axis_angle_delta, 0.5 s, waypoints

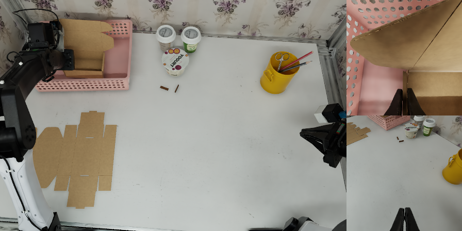R 249 -340 179, 53 63 -57, 76 -65 -1, 0. L 576 361 59, 62 7 -78, 3 -100 -6, 5. Camera -24 -2 842, 44 0 -90, -1 -100 0

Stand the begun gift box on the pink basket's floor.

right position: 0.0 0.0 0.0; rotation: 0.95 -0.25 0.19 0.1
left position: 0.0 -0.6 -1.5; rotation: 0.98 0.09 -0.19 2.6; gripper: 0.0
